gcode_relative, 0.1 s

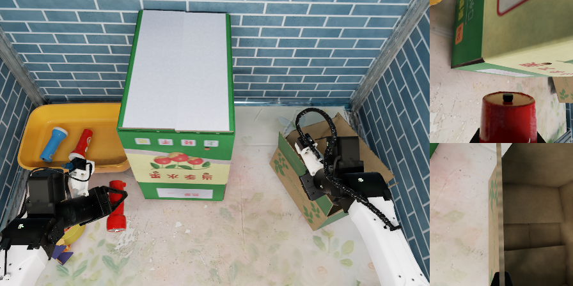R 356 -280 205, 51 7 -86, 41 -90 16, 2. L 301 206 205, 52 -59 -62, 2 -72 70, 37. Camera -5 5 963, 52 -5 -85, -2 -100 4

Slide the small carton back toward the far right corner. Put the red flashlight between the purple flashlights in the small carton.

T1 G91 G1 X18.6 Y-6.7 Z0.5 A0.0 B-0.2 C-3.0 S0.0
T2 G91 G1 X-7.3 Y-20.4 Z9.9 A-5.1 B-0.4 C-0.7 S13.8
